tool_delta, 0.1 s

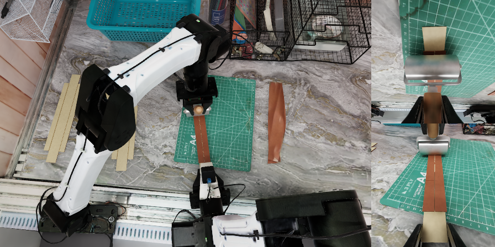R 30 708 125, -8 43 90, 100 -1 10, 29. L 10 646 289, 4 95 -30, 100 -1 9, 23. Camera 721, -3 93 36, 100 4 0

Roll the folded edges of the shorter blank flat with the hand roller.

R500500500500500500471 L492498511500496502477
